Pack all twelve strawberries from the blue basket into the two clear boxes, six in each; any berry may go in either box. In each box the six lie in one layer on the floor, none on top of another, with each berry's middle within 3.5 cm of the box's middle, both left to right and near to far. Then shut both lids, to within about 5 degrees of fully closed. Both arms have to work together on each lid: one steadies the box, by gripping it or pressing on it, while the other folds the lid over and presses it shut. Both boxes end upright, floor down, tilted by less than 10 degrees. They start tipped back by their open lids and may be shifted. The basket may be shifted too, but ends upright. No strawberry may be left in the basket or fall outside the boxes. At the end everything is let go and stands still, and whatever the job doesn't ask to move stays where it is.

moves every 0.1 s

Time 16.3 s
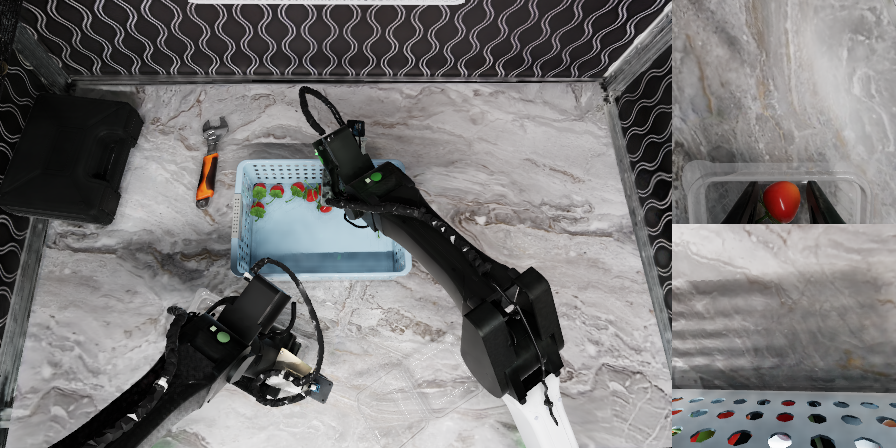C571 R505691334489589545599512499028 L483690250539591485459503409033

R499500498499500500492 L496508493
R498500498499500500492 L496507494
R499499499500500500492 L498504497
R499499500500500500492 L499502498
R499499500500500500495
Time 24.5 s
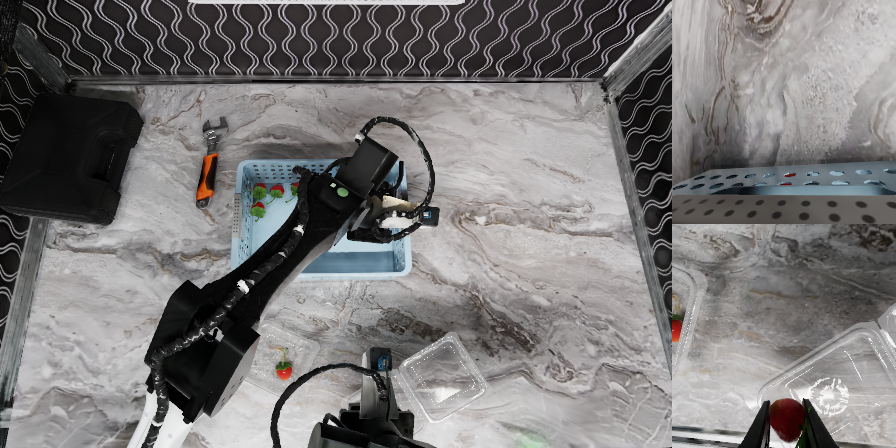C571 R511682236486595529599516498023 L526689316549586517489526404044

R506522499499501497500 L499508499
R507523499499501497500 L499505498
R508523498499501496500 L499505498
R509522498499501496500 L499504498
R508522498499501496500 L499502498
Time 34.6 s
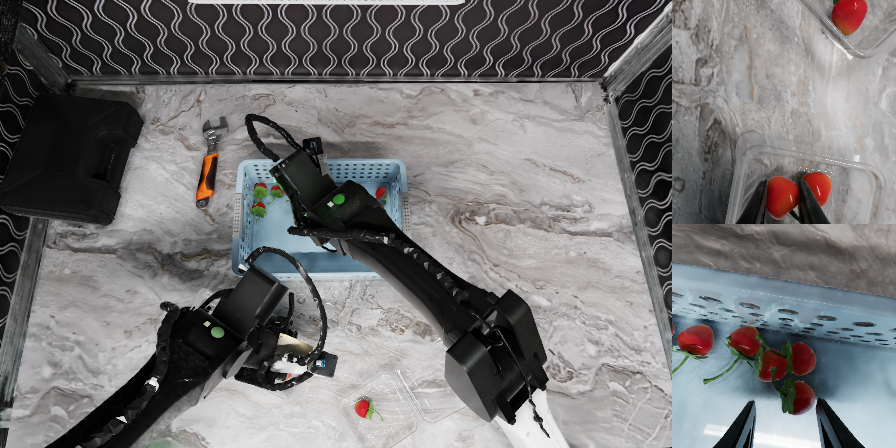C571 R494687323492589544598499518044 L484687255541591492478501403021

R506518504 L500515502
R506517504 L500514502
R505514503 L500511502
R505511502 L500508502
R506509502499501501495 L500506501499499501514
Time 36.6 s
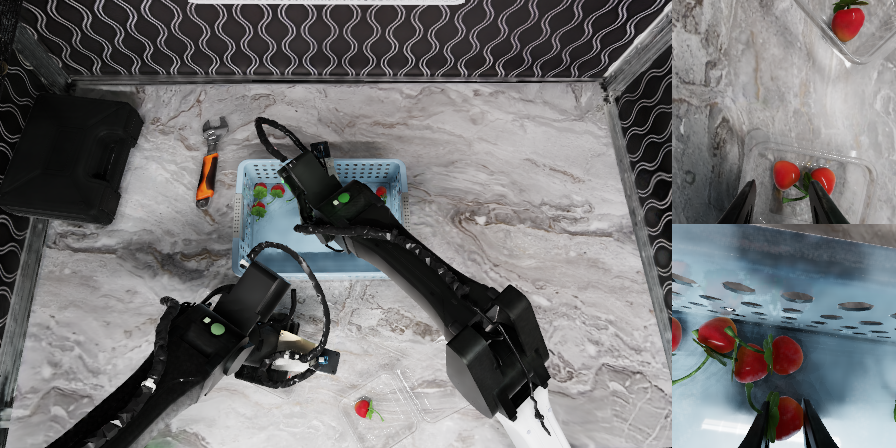C571 R497688322495591541599498517023 L485681256541591493479502402038

R499430490 L498449500502497500500
R499425486500497502500 L494451496501495502500
R503438475497495500500 L484464499500494503500
R506444468495494498500 L477465509502493503500
R505458470495494498500 L480474509502494501500
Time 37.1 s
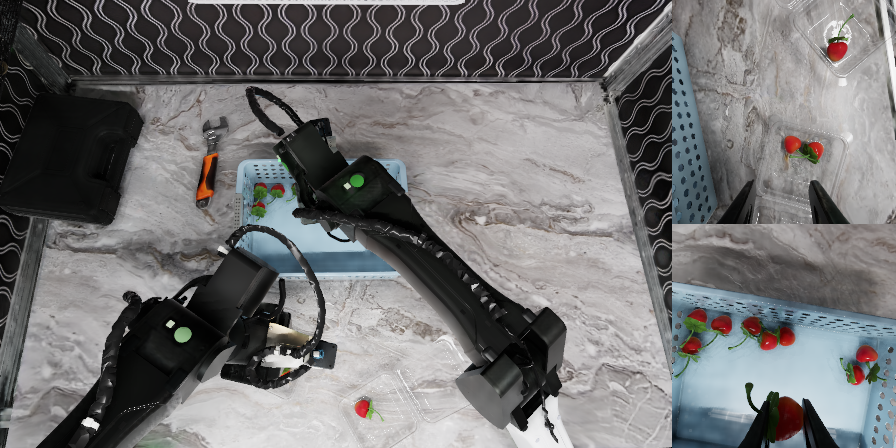C571 R497669320492591540598500519023 L483666258540591497484504401038

R506464465496494498500 L475483515502495502500
R508470461497494499500 L472488518503496501500
R510476454496494499500 L467489525505496501500
R509479453497494500500 L466491528506497501500
R506483456499495501500 L468492528506498501500
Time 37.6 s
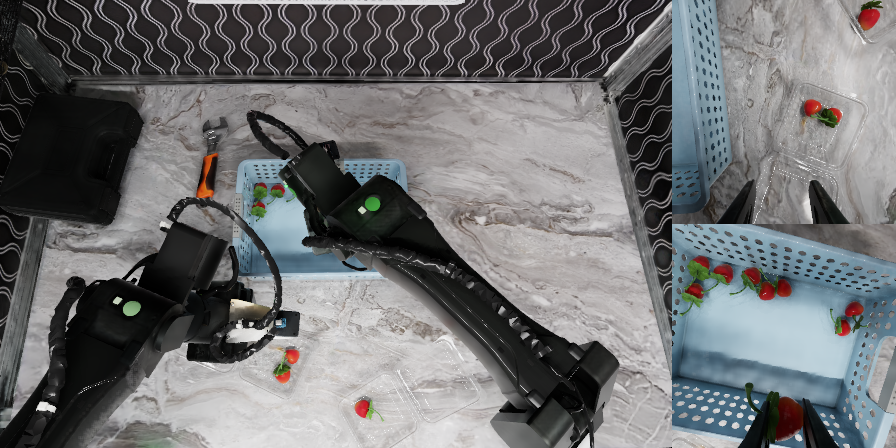C571 R502662303494595532597497525023 L469664266538592504496506400038

R505487457499495501500 L470494530506498501500
R504488459500495502500 L474495533505498501500
R504487460500495503500 L477495537506497501500
R505488460500496503500 L486495541507496501500
R504487460500496503500 L492495544508496501500
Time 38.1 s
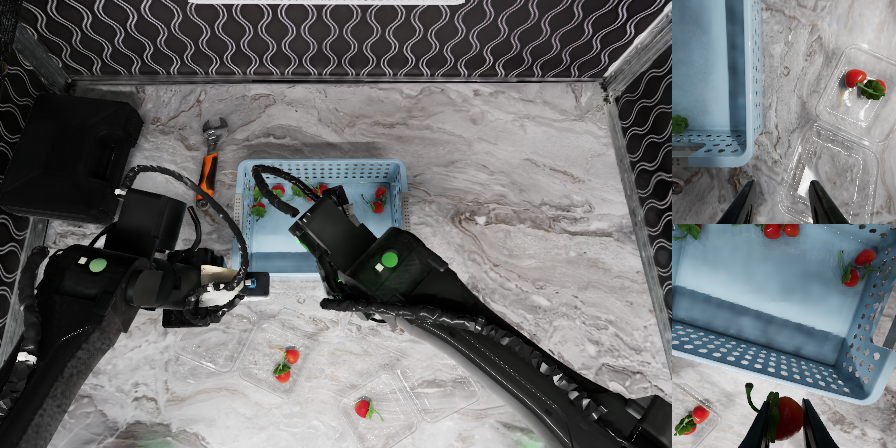C571 R507662286494596527595496532023 L460664279535593510503509400038

R504489460499497503500 L502495547508495501500
R505491459499497503500 L508495548508494501500
R507492459498497502500 L515495547508493501500
R508493458498497502500 L521494544507493501500
R507493458498497502500 L527494541507493500500
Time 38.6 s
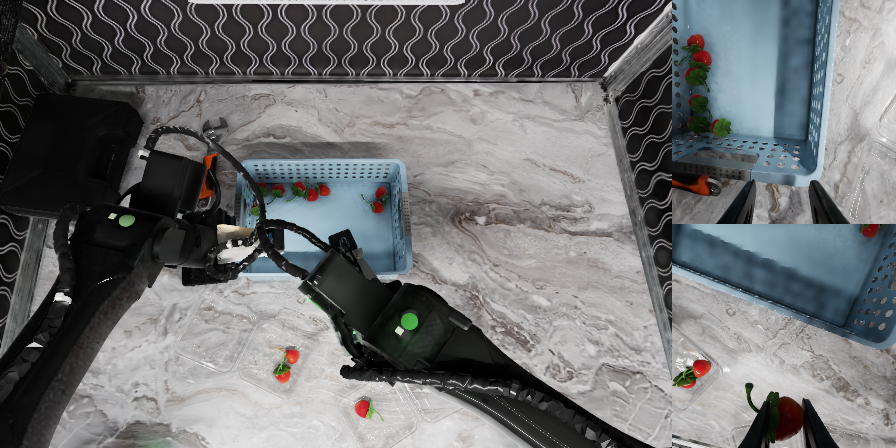C571 R510662272493597524593497537023 L463666293533593516508515401038

R508495457498497501500 L528494541506493500500
R508495457498497501500 L527495540506492500500
R510496457497498501500 L527495541506492500500
R511497457497498501500 L527495539506492500500
R512498456496498500500 L527495539506492500500
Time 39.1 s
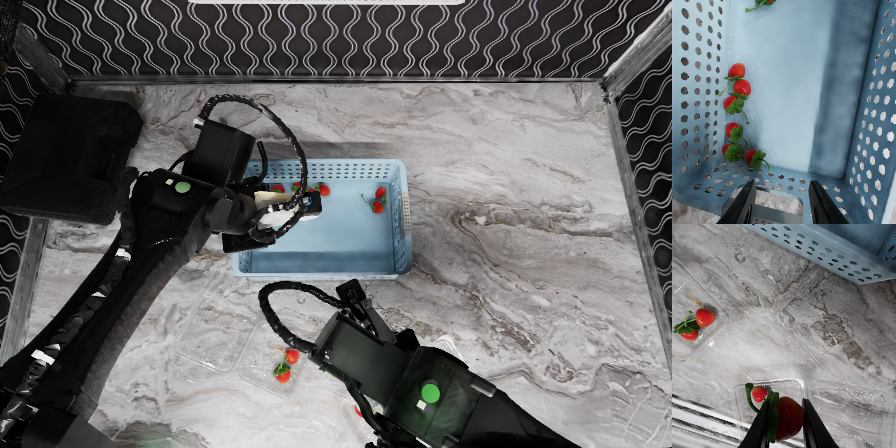C571 R514663254492598520590499543023 L475667308530593523515520403038

R513499455496498499500 L527494539506492500500
R514500455496498499500 L527495539506492500500
R512499468497499499500 L518495528505494500500
R512498472497500499500 L516495524504494501500
R511498474497500499500 L514495521504494501500
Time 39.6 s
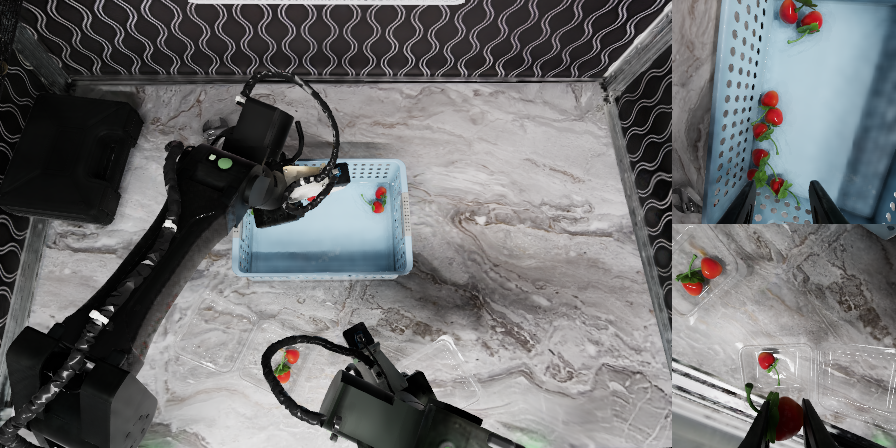C571 R517664241491598517588500547023 L484667319527592529521524405038

R511499472497499499500 L516494524504495500500
R510498478 L511496516503496500500
R510498482 L505497509
R510498484498501498500 L501497505
R510498483 L501495504
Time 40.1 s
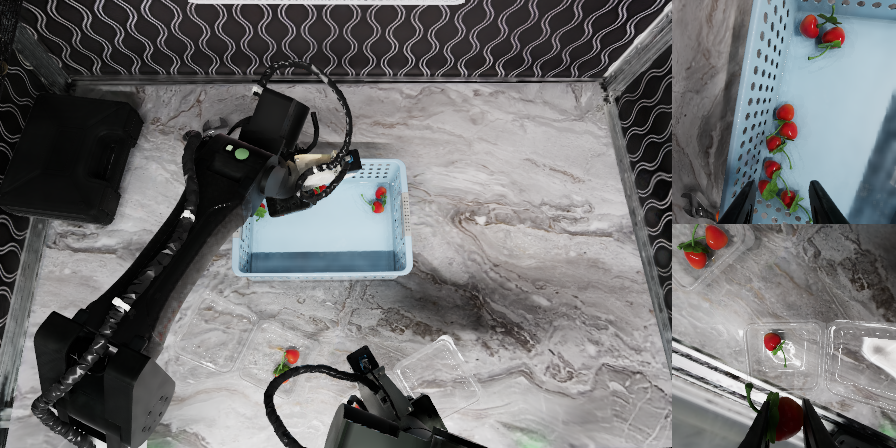C571 R518664234491598515587501549023 L487667324525591532524526407038

R509498485498500498500 L502495504
R510498486 L502495504
R510498486 L502496504
R510498486498500498500 L502497503
R509498487
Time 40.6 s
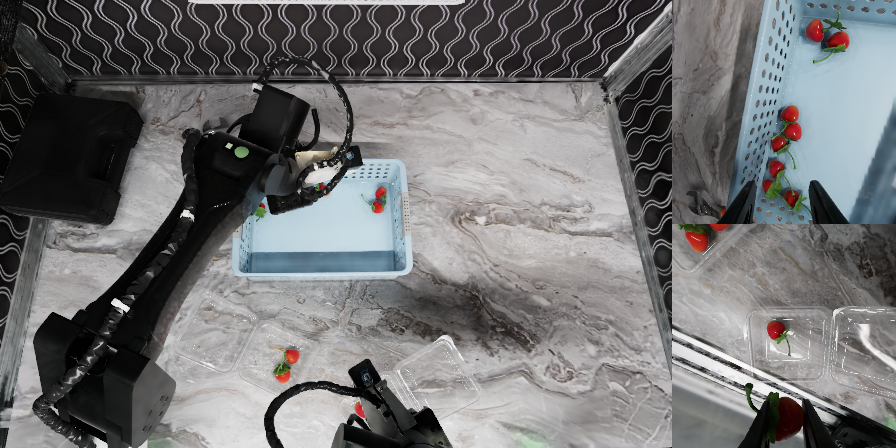C571 R519664230491599513587501549023 L487666325526591534525527407038

R509498491
R509497493
R508497495
R508497495
R508497495
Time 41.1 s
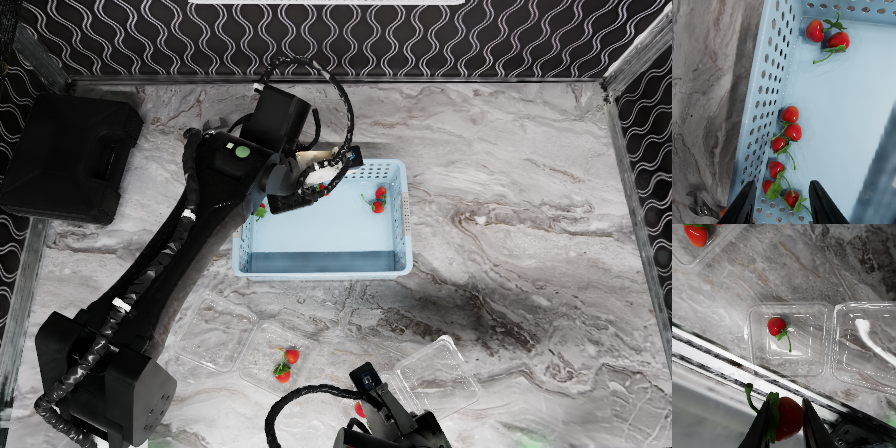C571 R519664229491599513587501549023 L487666325525591533525527407038

R508497495
R507497496
R505499497
R503500499
hold
